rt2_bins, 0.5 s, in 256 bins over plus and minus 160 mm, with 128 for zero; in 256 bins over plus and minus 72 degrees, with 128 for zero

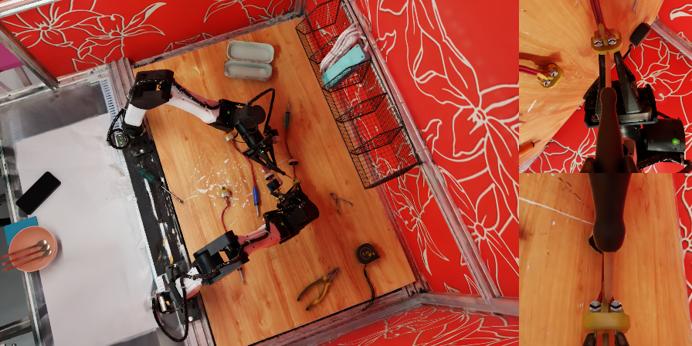R 475 -104 59, 44 72 -55, 74 6 67, 14. L 412 -15 123, 29 -88 -38, 66 -10 74, 18. Camera 246 -350 1400, 9 24 -97, 94 -33 1

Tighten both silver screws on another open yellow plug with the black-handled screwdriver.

0 127 128 127 128 128 128 236 128 128 128 128 128 128 240
